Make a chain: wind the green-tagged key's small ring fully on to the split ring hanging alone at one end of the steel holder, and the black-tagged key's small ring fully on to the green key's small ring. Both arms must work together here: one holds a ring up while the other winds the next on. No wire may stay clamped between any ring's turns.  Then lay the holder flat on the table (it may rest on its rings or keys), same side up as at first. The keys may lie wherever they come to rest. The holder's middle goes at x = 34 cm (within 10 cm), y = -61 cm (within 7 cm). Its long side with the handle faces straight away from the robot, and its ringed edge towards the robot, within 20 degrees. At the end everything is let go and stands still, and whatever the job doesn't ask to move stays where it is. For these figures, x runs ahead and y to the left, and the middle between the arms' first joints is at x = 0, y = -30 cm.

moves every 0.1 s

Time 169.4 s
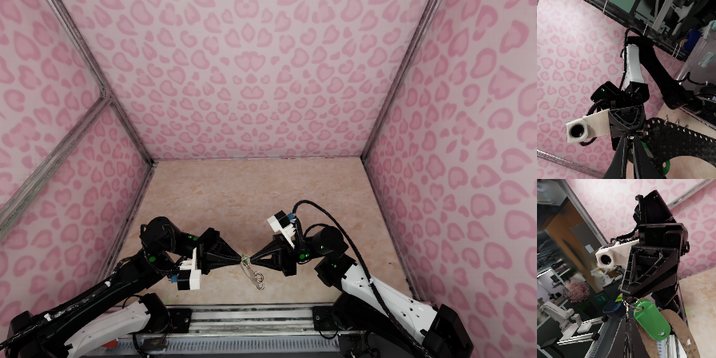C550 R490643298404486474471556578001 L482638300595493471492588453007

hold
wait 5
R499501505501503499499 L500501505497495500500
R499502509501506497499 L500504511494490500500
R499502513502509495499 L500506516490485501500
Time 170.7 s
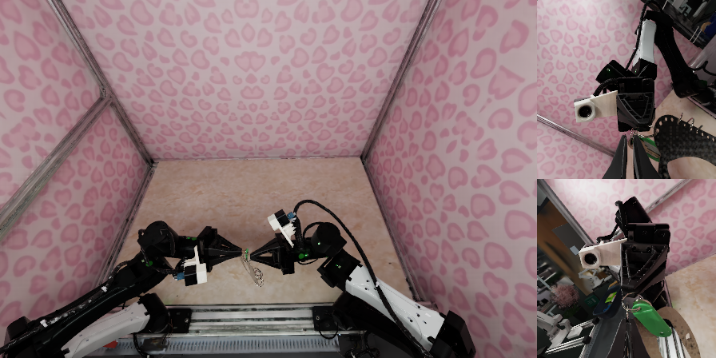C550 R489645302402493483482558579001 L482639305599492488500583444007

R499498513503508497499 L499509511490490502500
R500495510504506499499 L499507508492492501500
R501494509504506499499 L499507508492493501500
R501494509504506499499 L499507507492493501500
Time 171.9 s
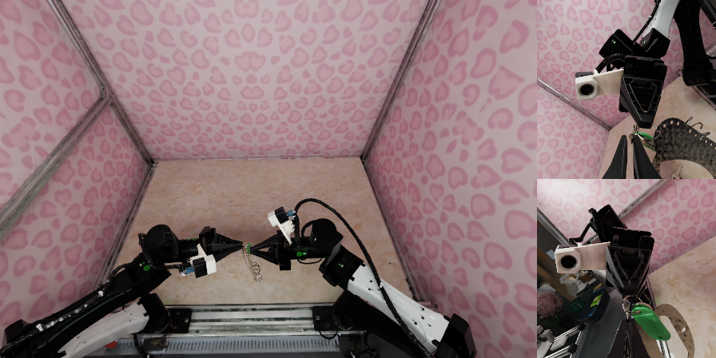C550 R489648307400501495497559580002 L482643311600496508508574433007

R501488500505500503499 L499500497
R501491500504500502499 L499499498
R500495500
R500497501
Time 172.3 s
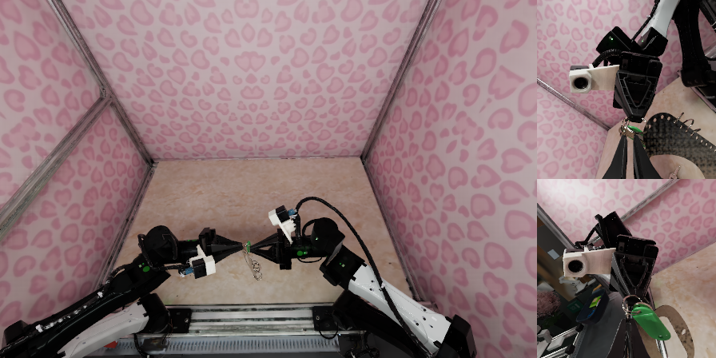C550 R489646307400500495496556583002 L482643311600496507508573432007

hold
hold
hold
hold
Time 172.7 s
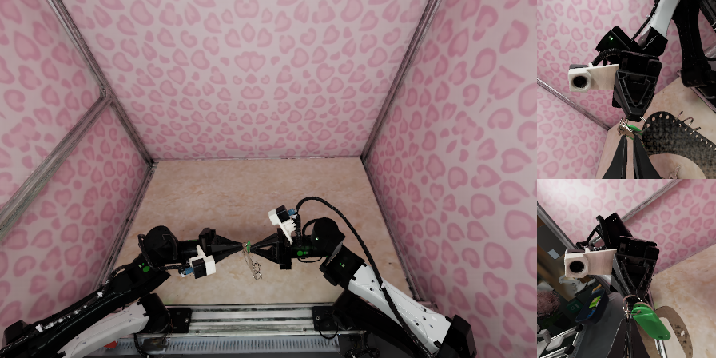C550 R489645307400499495496555583002 L482643311600496507508573432007

hold
hold
hold
hold
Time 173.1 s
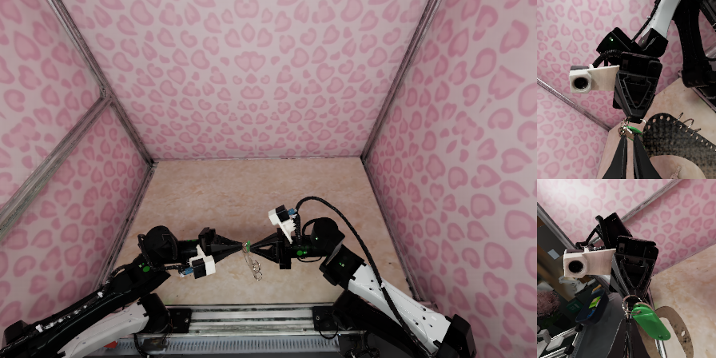C550 R489645307400499495496556583002 L482643311600495507509573432007

hold
L498500499
L495501499
L495499499500500500505
L496498499500501500505
L498500501
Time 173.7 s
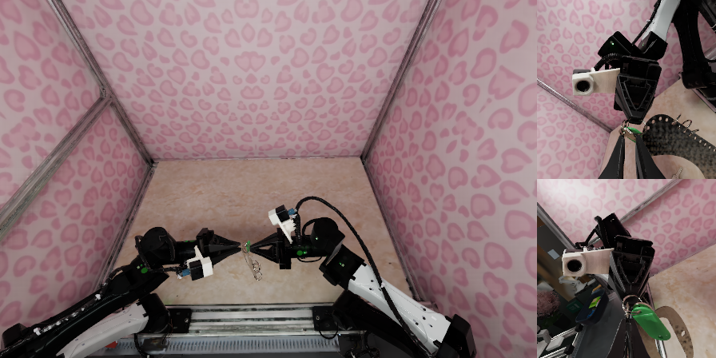C550 R489645307400499495496556583002 L481642310600494507509574433011

L498501501
hold
hold
hold
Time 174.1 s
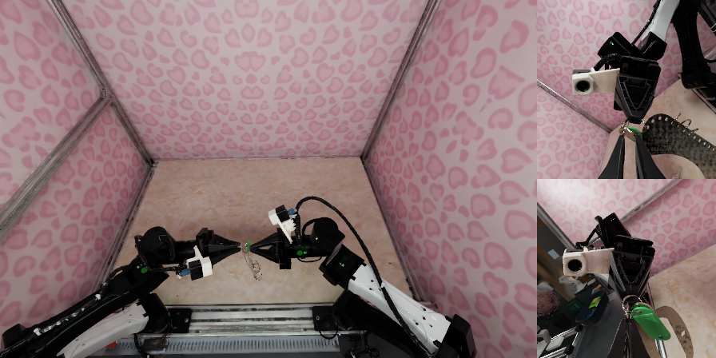C550 R489645307400499495496556583002 L480642310600494506509574433011

hold
L499500503502506506500
L498499504506513510500
L500496503510518513500
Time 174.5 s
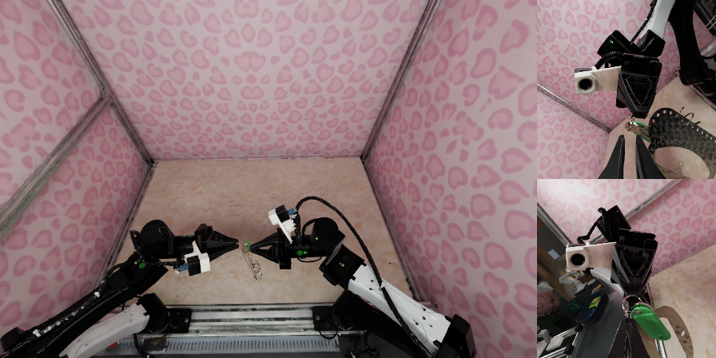C550 R489645307400499495496556583002 L479641312600497504505575434011

L503498498511523515500
L505504492511525516500
L505506490511526516500
L502508488508520512500
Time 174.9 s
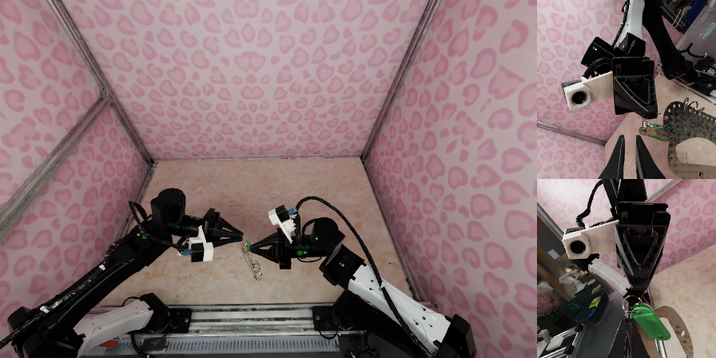C550 R489645307400499495496556583002 L483638315598514483479582447011

L498512488503514508500
L495514487500508505500
L496508490499505502500
L498503494499504501500
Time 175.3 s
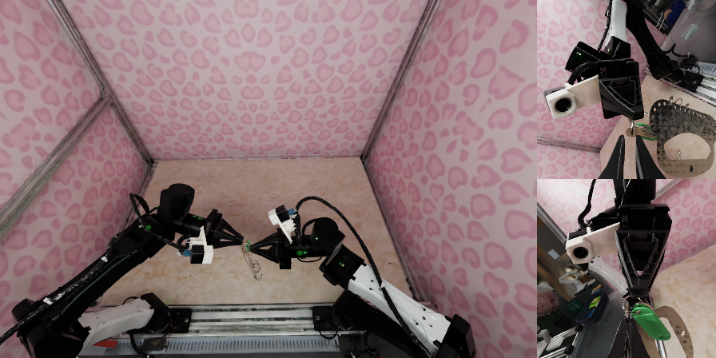C550 R489645307400499495496556583002 L482640314595519477472582450011

L498501495499503500500
L499501496
hold
hold
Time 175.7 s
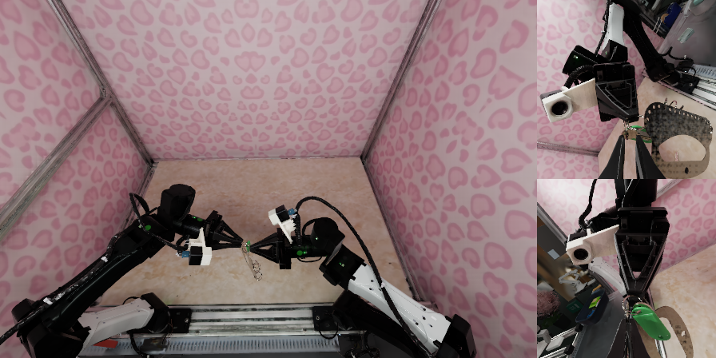C550 R489645307400499495496556583002 L482641312595519475470581450011

hold
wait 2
L502499502
L503499503
L504499502
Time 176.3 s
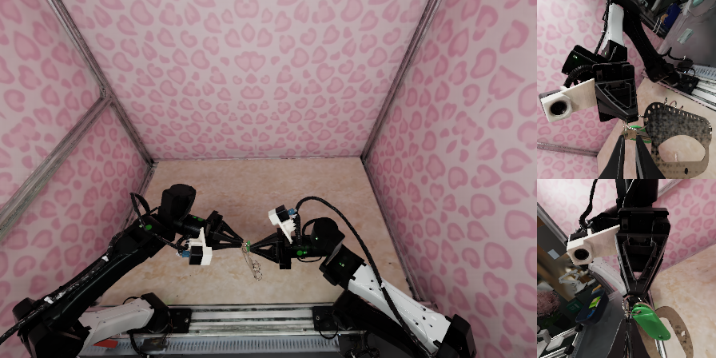C550 R489645307400499495496556583002 L482641312595519474470581450011

L505498501
L504497501
L503497502
L503498501
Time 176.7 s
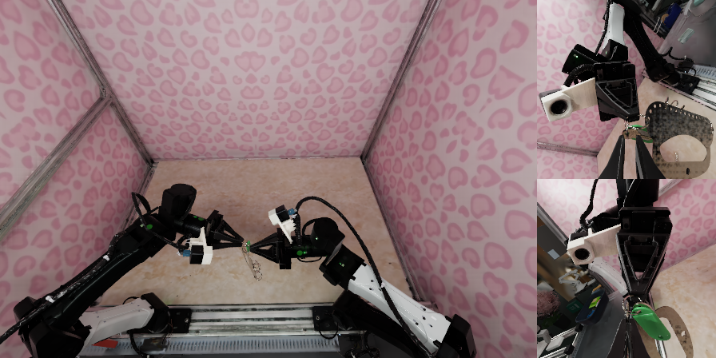C550 R489645307400499495496556583002 L482641313595519475470581450011

L503498501
L503498501
L502499502
L501500503
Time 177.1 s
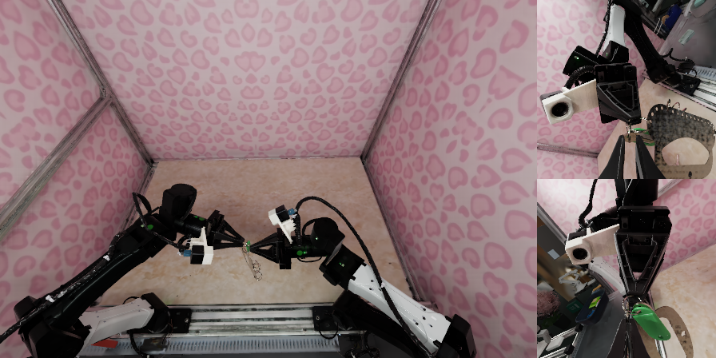C550 R489645307400499495496556583002 L483641313595519474470581450011

L500500503
hold
hold
hold
